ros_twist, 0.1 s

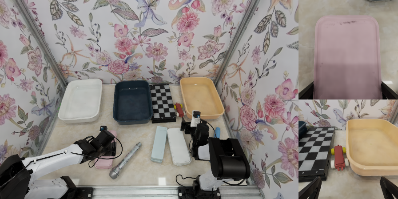R 372 -314 99, 96 -1 -28, 0 -100 1, 94. L 223 169 49, 48 -2 -88, -3 -100 1, 88. Camera -138 -58 888, 64 -1 -77, -1 -100 1

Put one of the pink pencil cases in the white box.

right_twist: {linear: {x: 0.000, y: 0.000, z: 0.000}, angular: {x: 0.00, y: 0.00, z: 0.00}}
right_gripper: {position: 0.094}
left_twist: {linear: {x: 0.000, y: 0.000, z: 0.000}, angular: {x: 0.00, y: 0.00, z: 0.00}}
left_gripper: {position: 0.047}
